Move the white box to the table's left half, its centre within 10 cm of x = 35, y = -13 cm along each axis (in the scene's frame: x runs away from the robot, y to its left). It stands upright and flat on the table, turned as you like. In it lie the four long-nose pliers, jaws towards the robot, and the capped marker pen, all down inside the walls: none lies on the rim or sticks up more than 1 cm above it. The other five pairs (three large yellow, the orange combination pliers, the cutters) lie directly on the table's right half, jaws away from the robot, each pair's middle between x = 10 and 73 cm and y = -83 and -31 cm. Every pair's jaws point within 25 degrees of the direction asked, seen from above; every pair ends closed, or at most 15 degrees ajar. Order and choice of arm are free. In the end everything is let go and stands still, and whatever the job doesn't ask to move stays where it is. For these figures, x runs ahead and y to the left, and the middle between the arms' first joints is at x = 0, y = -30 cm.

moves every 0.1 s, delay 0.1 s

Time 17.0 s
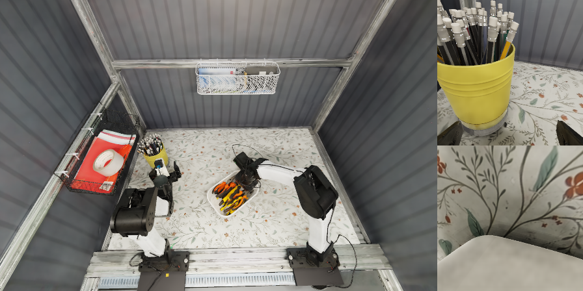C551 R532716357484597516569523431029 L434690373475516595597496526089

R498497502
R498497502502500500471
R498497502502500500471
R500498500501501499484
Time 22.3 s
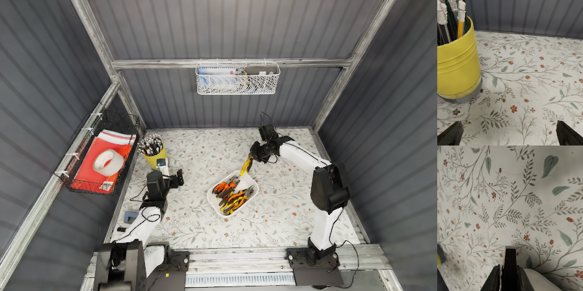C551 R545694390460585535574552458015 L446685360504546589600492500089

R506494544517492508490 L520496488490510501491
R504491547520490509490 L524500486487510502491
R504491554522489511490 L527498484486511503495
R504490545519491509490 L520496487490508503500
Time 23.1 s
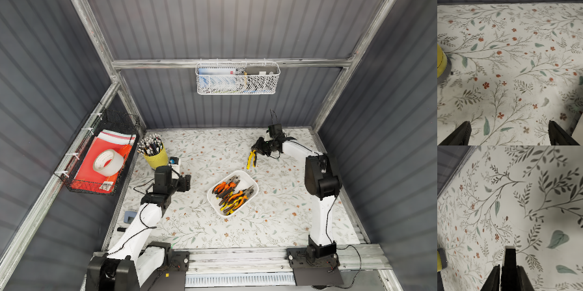C551 R551703409448573544572565477015 L460685354516564575598494484073

R507516532515496506490 L528508483480502512491
R502507522512497505490 L517507486483499510495
R498502515510497504490 L517507486483499510491
R497499511509497504490 L519506485483500510491
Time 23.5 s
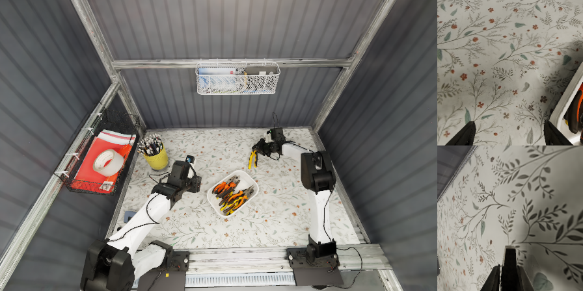C551 R554713416445569547571569482015 L472686350514578561597501476060

R497497510509497504490 L520503488486501508495
R498497508507497503490 L524503486485503508491
R499497505506498503490 L524505484483503509491
R499496504505498503490 L521504488485502508495
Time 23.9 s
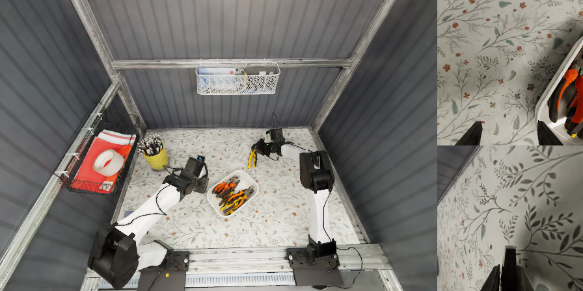C551 R554714417444567548570570485015 L483687347512587547595504469048

R499495505506498503490 L525503487485504507491
R499495504505498503490 L526503487485504507491
R500495504505499502490 L524501491487504506495
R501496504503499502490 L525502489486505505491
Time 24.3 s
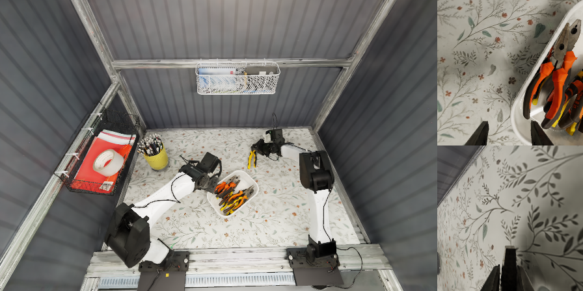C551 R553713417442565549569571488015 L494687346510593535592505461039

R502497503 L521503486486504505491
R502497502 L520503487486504505495
R501499502 L517503487487503504500
L513503487489503504493
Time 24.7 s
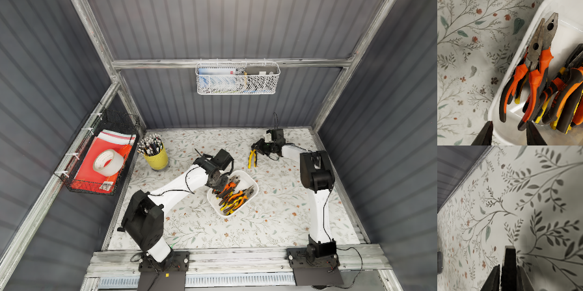C551 R554712418441563550568572489015 L501688344508596526589504456031

L509502489491502503493
L507501491492501503500
L507501492493501503500
L507501493493501503500
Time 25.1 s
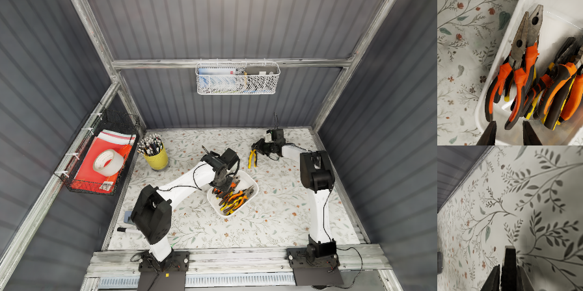C551 R554712418441563550568572489015 L505689343507598519588503452024

L506501493493501502500
L506501493493501502500
L504501494494500502500
L502501494495500502500
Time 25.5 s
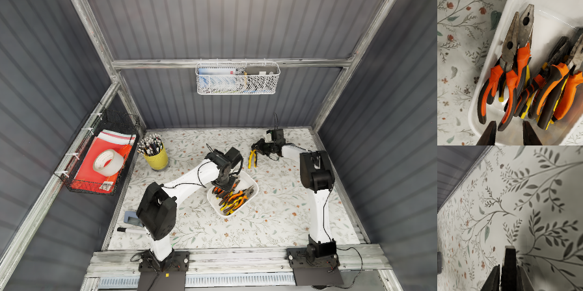C551 R554713418441563550568572489015 L508689343507599516587502451024

L499501494496499502500
L498500495497499502500
L498500495497499502500
L498500496497499502500
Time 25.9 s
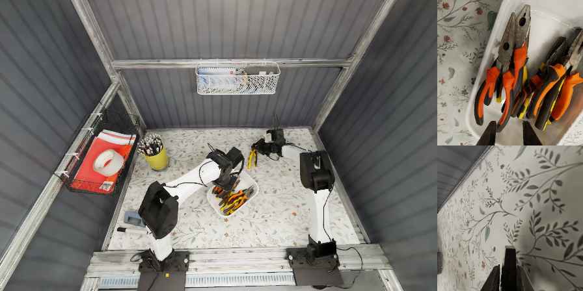C551 R554712418441563550568572489015 L509689343506599514587502450024

L499500496
L499501497
L499500498
hold
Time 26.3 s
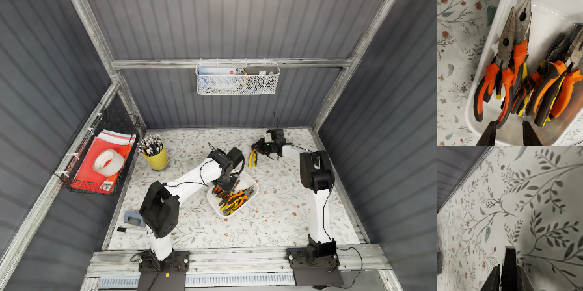C551 R554712418441563550568572489015 L509689342505599513587502451024

hold
hold
hold
hold
R500499500501500500515 L504509504501499499500
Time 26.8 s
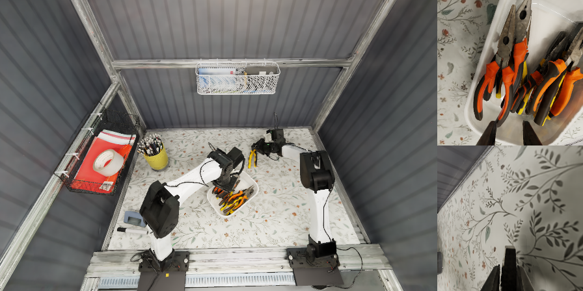C551 R554712418441563550568572489015 L508689341505599512587502451024

R500499500501500500515 L508518508502498498500
R505496494500500499513 L508531508
R510493488 L506540506500498500500
R515484483496500496500 L503540503
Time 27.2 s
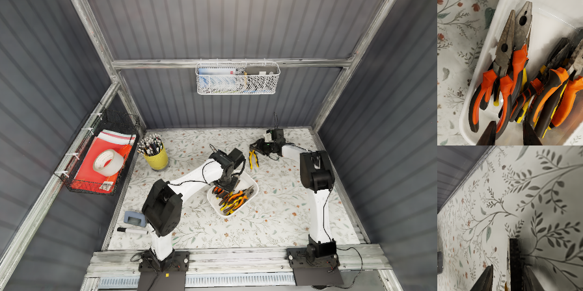C551 R554712418441563550568573489029 L510695343505599512588502452024

R519475478493500493500 L503534504
R520468477488500488500 L502521503
R518470478486501486500 L502511503
R517477478485501484500 L500506502
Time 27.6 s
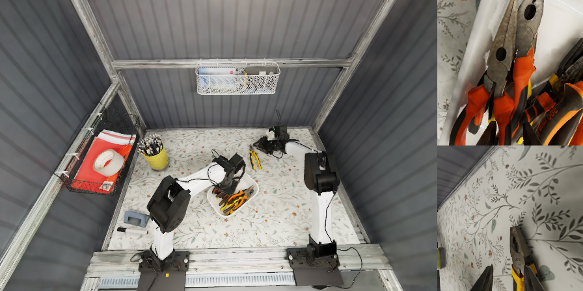C551 R556704416443567547571569487029 L511703344504599512588502453024

R515489478486502486500 L499505500
R513498479487501488500 L498505499
R511500482490501491500 L498505499
R508500485492501492500 L498504499
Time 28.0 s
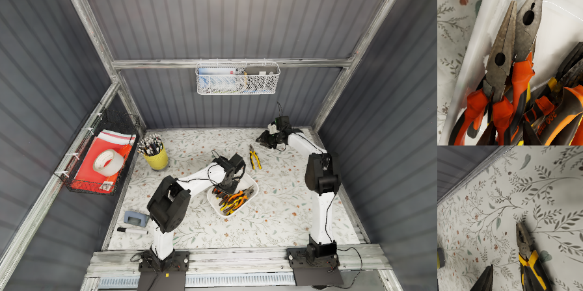C551 R559696415449574543576562483029 L511703344505599512588501453024

R507501488493501493500 L498502499
R506500489494501493500
R505500491495500493500
R504504490495500493500
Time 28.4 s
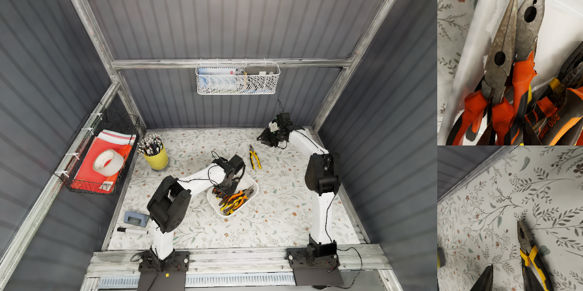C551 R560692415451576542578560481029 L511704344505599512588502453024

R504508490494500494500
R503512489494500495500
R504514489494501495500
R504516489494501495500
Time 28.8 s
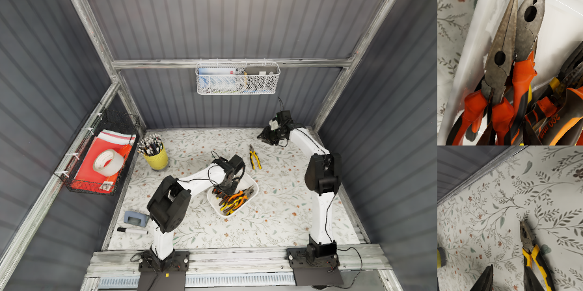C551 R560690415452577542578560482029 L511704344505599512588502453024

R504516489494501495500
R503516489494500495500
R503514490495500496500
R502512492496500497500
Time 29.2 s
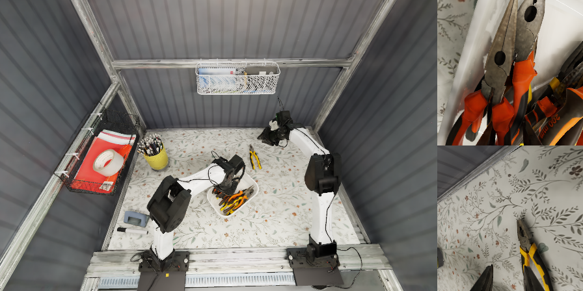C551 R561691414453578541579558480029 L511704344505599512588502453024

R502510494497500498500
R501506496
R500503499
hold
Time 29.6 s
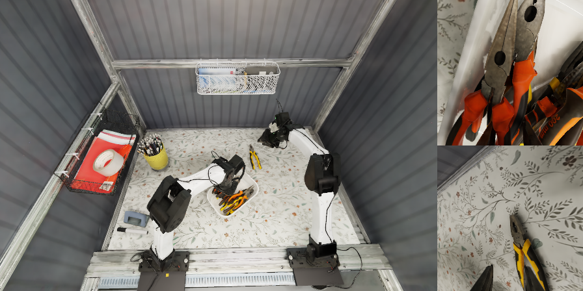C551 R561694412455581539581555478029 L511704344505599512588502453024

hold
hold
L500499499500500500476
L500500499499500500476
L497490498499500502488
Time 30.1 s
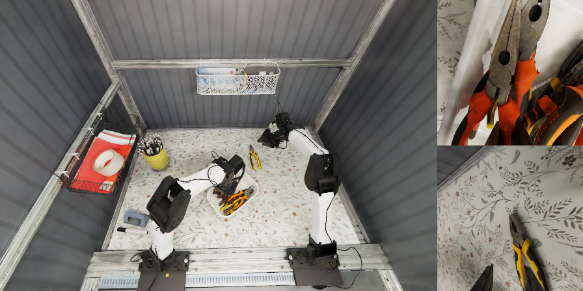C551 R561694412456581539581555478029 L511704343505599512588501453013

L494478497499499504488
L497468501506499508488
L500460507513498511490
L499459509520498515490
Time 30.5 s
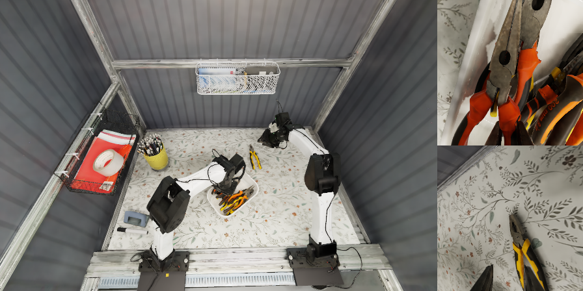C551 R561694412456581539581555478029 L510700342500599511588505453013

L495459510522497517490
L493464510521496516490
L495467511519496514490
L496474511515497509490
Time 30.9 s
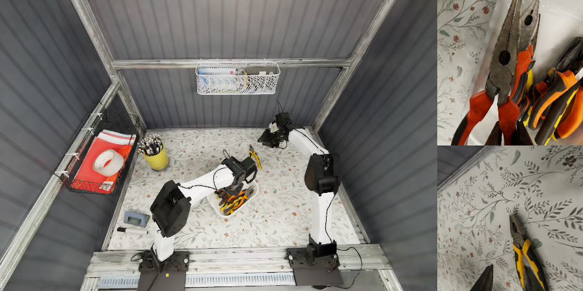C551 R561694412455581539581555479029 L512691342486595528585526454013

L495482511511497506490
L494489510507497504490
L496491509506497503490
L497491509506498502490
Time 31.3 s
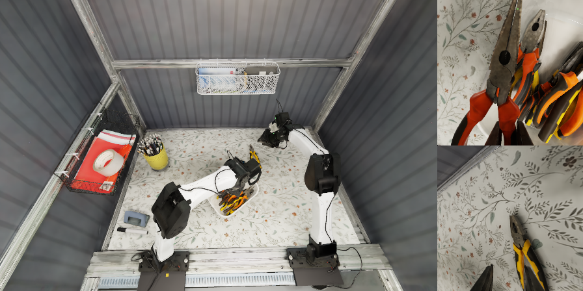C551 R561694413455581539581555479029 L512689342482593532584532456013

L498491509506498502490
L500492508505499501490
L501495506503499500490
L500498503
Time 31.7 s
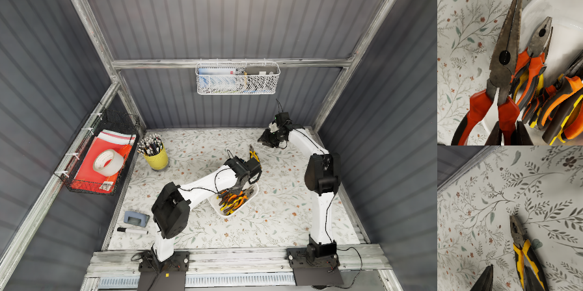C551 R561694413455581539581555479029 L511687344480591536584534459013

hold
hold
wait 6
L492501499499503497490
L483502498499505494490
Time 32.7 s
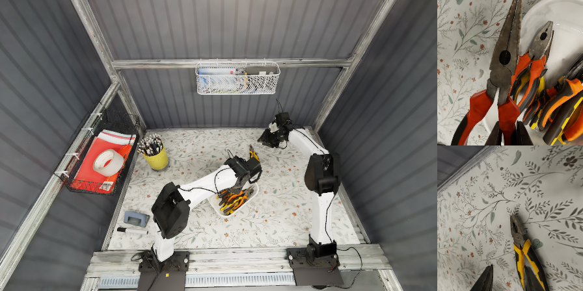C551 R561694413455581539581555479029 L511686344480591537584535459013

L469501494498506492490
L464494492499507489490
L468490492500508487490
L470494492500509487490
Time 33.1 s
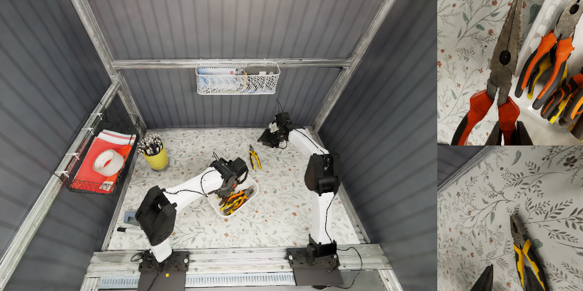C551 R561694413455581539581555479029 L498688342483592534585531457013

L471500492499510488490
R501500500 L471505492499510489490
R497501492498503498500 L472509493500510488490
R492501484496505496500 L474512494501511487490
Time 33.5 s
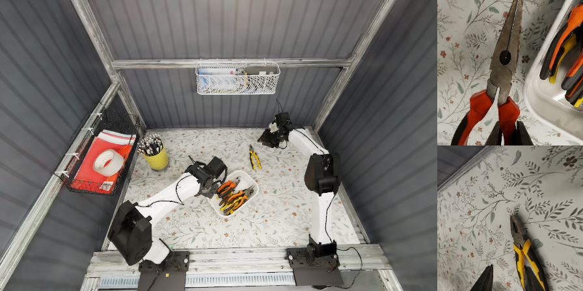C551 R561694412455581539581555478029 L482689339493594533586523455013

R490500480495507494500 L478513496501511488490
R486488474497508492500 L482517499503511488490
R486478470498509491500 L486520501504511489490
R486473466498511490500 L485524501504511489490
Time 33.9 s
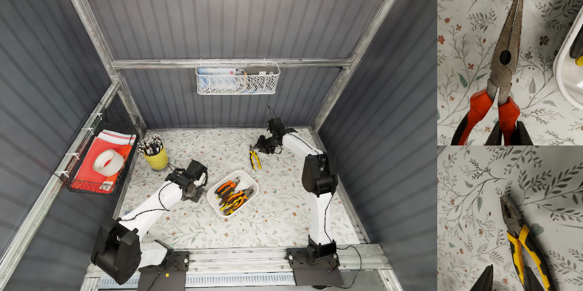C551 R555701404461586531583548472029 L471694336499595531586516453013

R494472479500509493500 L495514503505510490490
R495478477499509492500 L498513505506509491490
R495484472497510491500 L498514506507508491490
R492486464496511490500 L491521505506506491490
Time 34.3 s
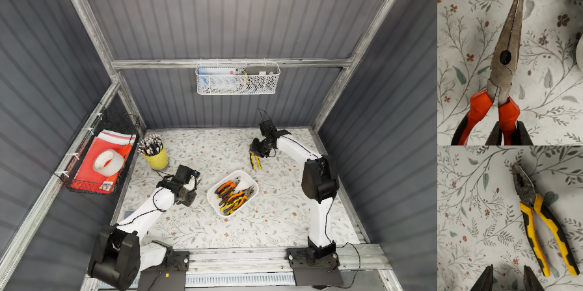C551 R548698395469590530585541466029 L464703335504595531586513450013

R493483471498509492500 L495516504505505492490
R492480471498509492500 L502514506506505493490
R494480471498510491500 L508514508506505494490
R493482465497511490500 L506519507505502495490
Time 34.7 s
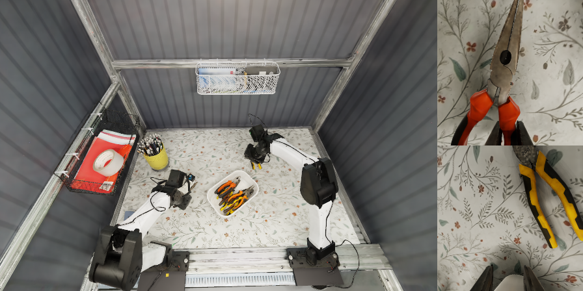C551 R541698385476594526586533460029 L459709335506595532586511451013

R497482471498509491500 L506516506504502495490
R496483470498509491500 L506513504503502495490
R497483469498510490500 L507511504503502495490
R494482465497511489500 L507513501502503496490
